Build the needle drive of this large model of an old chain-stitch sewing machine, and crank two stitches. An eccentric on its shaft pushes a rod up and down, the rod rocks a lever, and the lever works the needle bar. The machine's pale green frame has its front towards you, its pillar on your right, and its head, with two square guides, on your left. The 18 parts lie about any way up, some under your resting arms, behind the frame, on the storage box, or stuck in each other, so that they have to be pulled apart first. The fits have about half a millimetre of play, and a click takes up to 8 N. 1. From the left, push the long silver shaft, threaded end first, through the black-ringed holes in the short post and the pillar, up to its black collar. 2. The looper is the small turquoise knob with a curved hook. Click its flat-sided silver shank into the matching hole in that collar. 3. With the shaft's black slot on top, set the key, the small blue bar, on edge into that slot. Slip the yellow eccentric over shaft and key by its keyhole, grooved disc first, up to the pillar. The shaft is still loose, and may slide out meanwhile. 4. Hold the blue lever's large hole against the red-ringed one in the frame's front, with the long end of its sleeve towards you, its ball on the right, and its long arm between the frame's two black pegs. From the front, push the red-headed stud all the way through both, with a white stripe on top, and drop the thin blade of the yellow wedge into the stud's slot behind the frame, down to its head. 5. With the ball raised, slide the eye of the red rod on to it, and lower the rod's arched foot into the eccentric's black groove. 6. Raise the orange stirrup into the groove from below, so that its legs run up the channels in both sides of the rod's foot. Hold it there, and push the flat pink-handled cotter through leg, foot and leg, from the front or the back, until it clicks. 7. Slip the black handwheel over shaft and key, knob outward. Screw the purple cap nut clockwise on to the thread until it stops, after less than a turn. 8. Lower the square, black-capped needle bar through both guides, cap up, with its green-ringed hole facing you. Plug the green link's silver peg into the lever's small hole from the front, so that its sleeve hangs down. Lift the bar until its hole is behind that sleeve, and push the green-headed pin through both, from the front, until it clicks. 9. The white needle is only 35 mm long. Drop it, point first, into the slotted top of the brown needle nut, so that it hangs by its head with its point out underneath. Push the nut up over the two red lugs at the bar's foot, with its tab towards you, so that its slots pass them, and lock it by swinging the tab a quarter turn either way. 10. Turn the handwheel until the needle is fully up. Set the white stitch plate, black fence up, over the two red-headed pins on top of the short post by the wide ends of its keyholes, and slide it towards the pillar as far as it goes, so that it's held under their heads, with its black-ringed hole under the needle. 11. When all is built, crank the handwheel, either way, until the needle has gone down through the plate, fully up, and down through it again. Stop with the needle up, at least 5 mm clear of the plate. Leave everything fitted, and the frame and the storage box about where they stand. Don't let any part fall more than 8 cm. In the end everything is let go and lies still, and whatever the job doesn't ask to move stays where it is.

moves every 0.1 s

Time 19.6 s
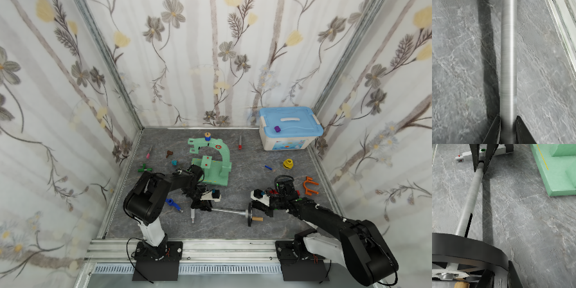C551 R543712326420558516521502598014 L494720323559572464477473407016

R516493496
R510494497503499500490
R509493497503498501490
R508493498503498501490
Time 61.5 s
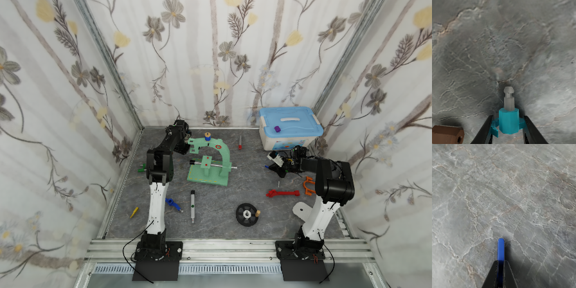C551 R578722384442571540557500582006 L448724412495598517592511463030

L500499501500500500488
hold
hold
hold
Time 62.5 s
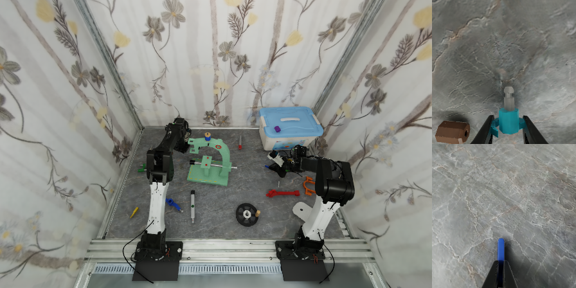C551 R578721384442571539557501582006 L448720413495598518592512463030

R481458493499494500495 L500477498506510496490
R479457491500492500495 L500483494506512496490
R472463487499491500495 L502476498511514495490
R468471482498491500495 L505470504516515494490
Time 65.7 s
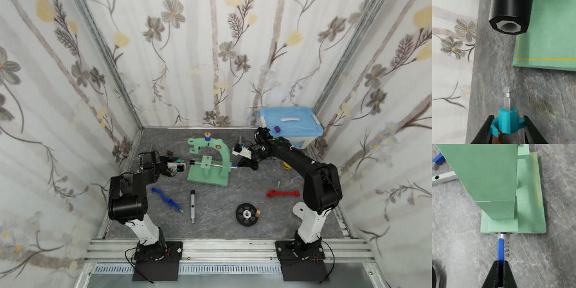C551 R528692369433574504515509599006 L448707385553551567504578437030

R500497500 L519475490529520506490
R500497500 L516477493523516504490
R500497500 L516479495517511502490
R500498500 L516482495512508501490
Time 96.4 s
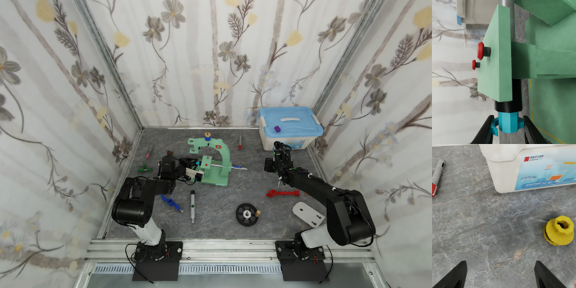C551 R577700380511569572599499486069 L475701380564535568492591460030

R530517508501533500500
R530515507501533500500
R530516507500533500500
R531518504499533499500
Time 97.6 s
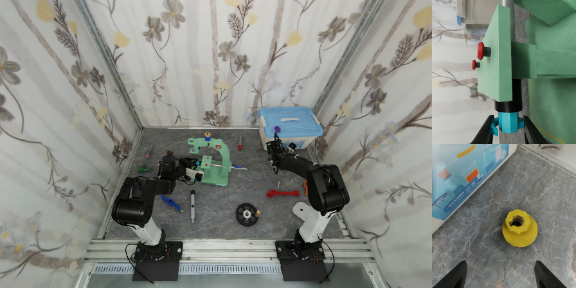C551 R593709387550572548565505424069 L475701380564535568492591460030

R519516492496514495500
R517516492496511494500
R517516494496509494500
R517516495497509494500
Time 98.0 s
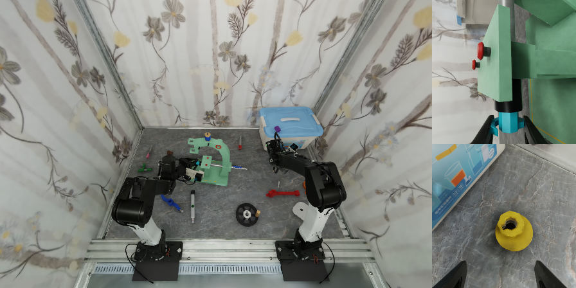C551 R595711387553572544559505420069 L475701380564535568492591460030

R517516496497509494500
R515514495497508494500
R513512495497506494500
R511510494497505494500
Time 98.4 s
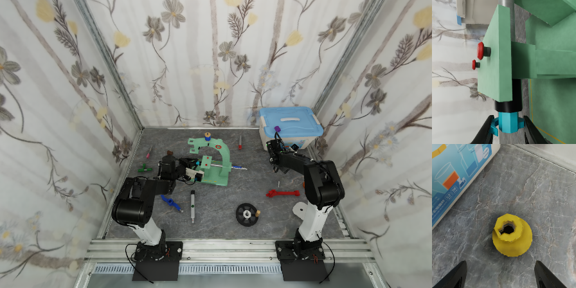C551 R597712388554572542557505418069 L475701380564535568492591460030

R511510493497505494500
R511510493497505494500
R511510493497505494500
R509509494497504495500
R506505495497502496500
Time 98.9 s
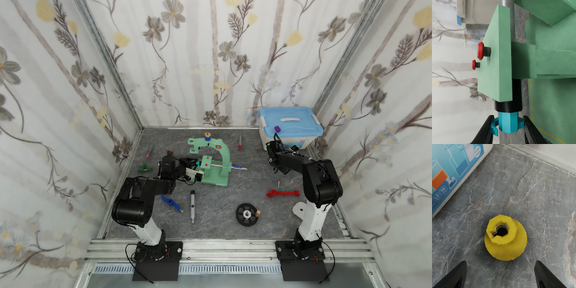C551 R599715387558571539554501416069 L475701380564535568492591460030

R504501497498501498500
R502500499
hold
hold
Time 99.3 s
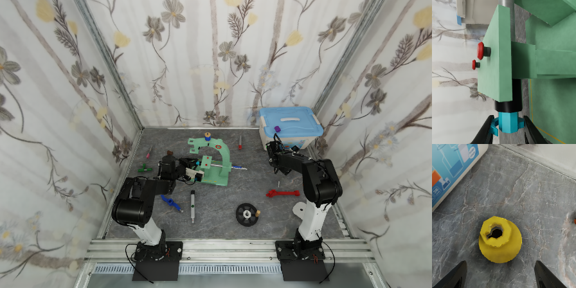C551 R600715386560571537553499415069 L475701380564535568492591460030

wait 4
R503505503
R508510506
R510513508
R510513510
R506510510502498501500
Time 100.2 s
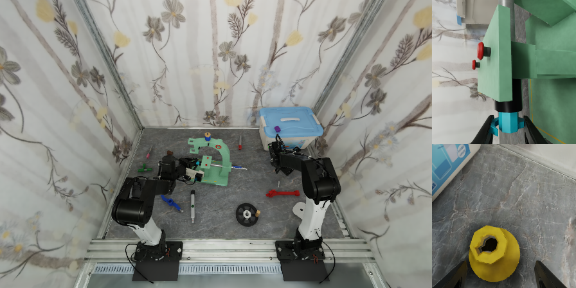C551 R604719387561571535551498414069 L475701380564535568492591460030

R502507509502497501500
R501506508502497501500
R501507507501497501500
R502509506500497502500
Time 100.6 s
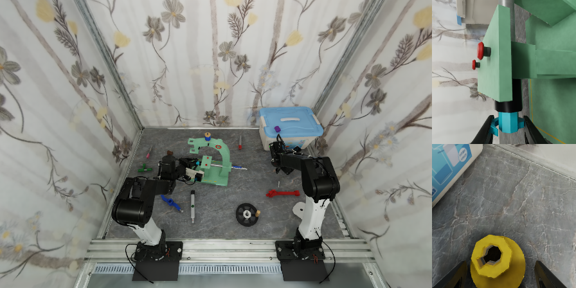C551 R605720389562570536551499414069 L475701380564535568492591460030

R503510505500497502500
R502509505500497502500
R499507504500497502500
R497506503500497501500
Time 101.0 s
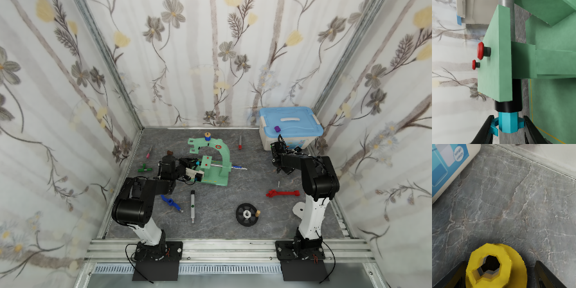C551 R607722390562570536551499414069 L475701380564535568492591460030

R496504502500497501500
R497503502500497501500
R497503501500497501500
R497503501500497501500
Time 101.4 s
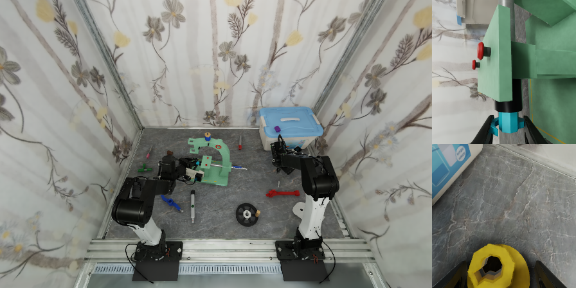C551 R607722391561570537552500415069 L475701380564535568492591460030

R497504500
R498504499
R498503498
R499502499
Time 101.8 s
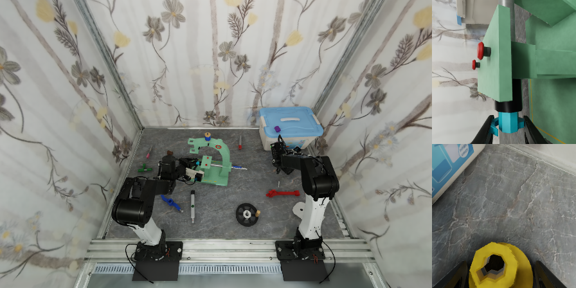C551 R606722391560570538554500416069 L475701380564535568492591460030

hold
hold
hold
R500500499500500500470
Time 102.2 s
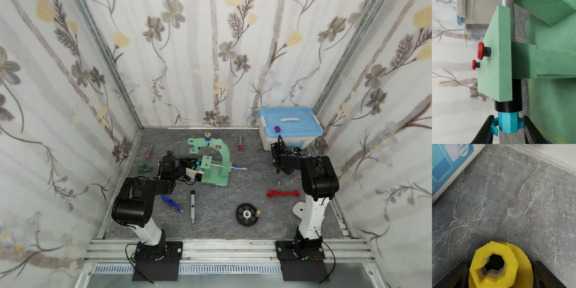C551 R606723391560570538554500416063 L475701380564535568492591460030

R500500499500501500470
R500500499500501500484
R500499499500501500487
R501500499499501500487
R501499499499500500487
R500500499
R500500500
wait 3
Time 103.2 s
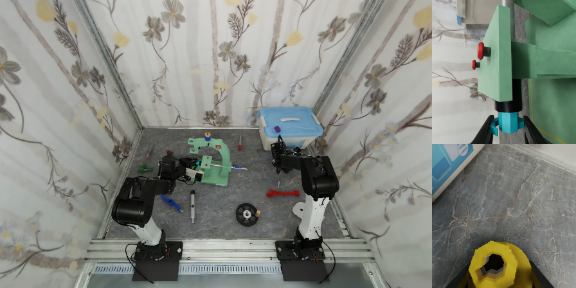C551 R606723391560570538554500416053 L475701380564535568492591460030

R499487500500500501490
R499474500
R493465497505498508490
R486457496510496515490
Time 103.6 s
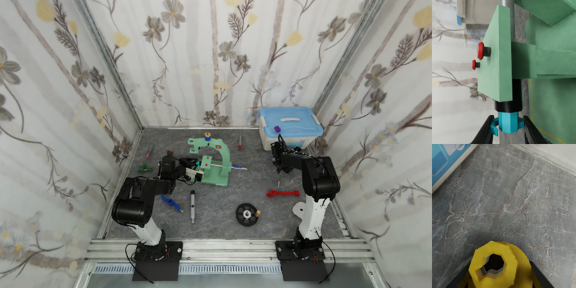C551 R605720389557574536555498417053 L475701380564535568492591460030

R477456493516495521490
R471464489517494524490
R464476488516494525490
R459480492516493526490
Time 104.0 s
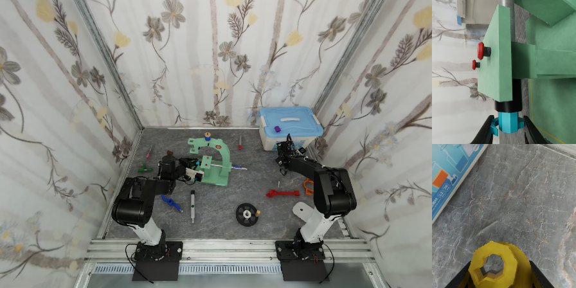C551 R599712383539580546557518420053 L475701380564535568492591460030

R456478499518493527490
R452473503520492528490
R451470507520492528490
R450469508520492528490
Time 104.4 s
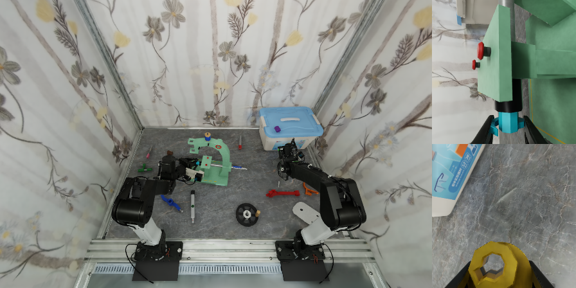C551 R587709380516581556555540427053 L475701380564535568492591460030

R450469509519493528490
R450468509519492529490
R450467509519492529490
R450465509519492530490
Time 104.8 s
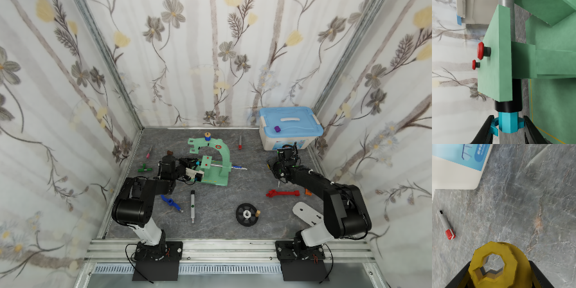C551 R574706379493576564546559434053 L475701380564535568492591460030

R450465507518492529490
R452464507518493528490
R457464505517494526490
R460464503517494525490
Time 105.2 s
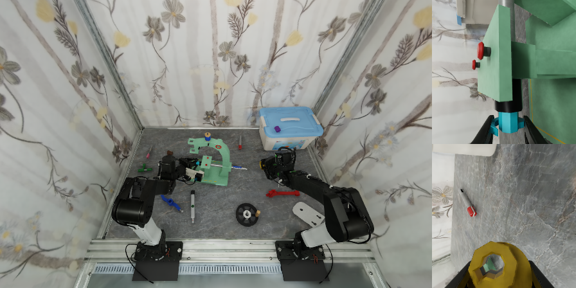C551 R563704378474568568534573440053 L475701380564535568492591460030

R466465501516495523490
R469466500516495521490
R474468499515495519490
R477469498515496518490
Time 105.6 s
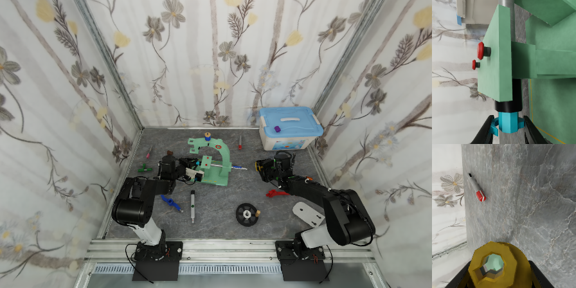C551 R556703375462560570524580444053 L475701380564535568492591460030

R481471496515496516490
R484472495515496515490
R487472496514496514490
R489471497514496514490
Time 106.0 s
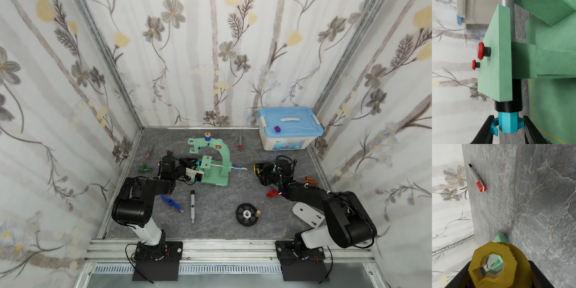C551 R554704371456555571516583446053 L475701380564535568492591460030

R490471498514496513490
R491472498514497512490
R492473498514497511490
R493472499514497511490
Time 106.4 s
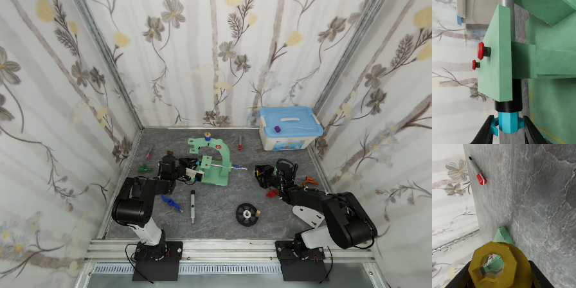C551 R552705369451550571511585448053 L475701380564535568492591460030

R493472500514497510490
R493472500514497510490
R494473500513497510490
R494475499512498509490
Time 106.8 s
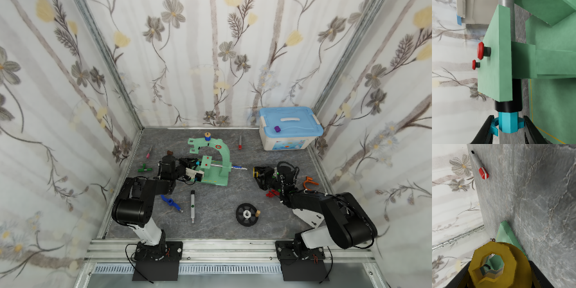C551 R551705367447545572507586450053 L475701380564535568492591460030

R494476499512498509490
R495478499512498509490
R494478498512497509490
R493479498511497509490
